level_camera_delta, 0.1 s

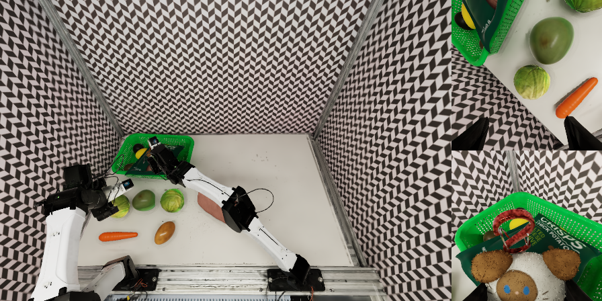R -317 715 557, -58 43 69, 78 7 62, 57. L -440 684 340, -15 88 46, 49 47 -73, 83. Camera 890, -1 77 64, 100 1 0

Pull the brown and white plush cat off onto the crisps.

R497520499499500497494 L501499500500500500501
